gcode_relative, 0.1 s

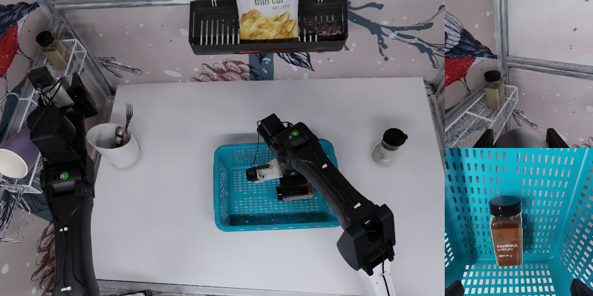R 368 -78 130, 8 -10 -99, 99 15 6, 86. L 447 430 466, 94 34 -4, 34 -94 2, 42. Camera -1 -2 1057, 44 12 -89, 6 -99 -10

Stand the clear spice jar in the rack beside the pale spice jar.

T1 G91 G1 X0.7 Y0.9 Z-0.8 A-0.1 B-0.2 C0.1 S86.4
T2 G91 G1 X-0.3 Y1.1 Z2.6 A0.3 B-0.2 C0.1 S0.0
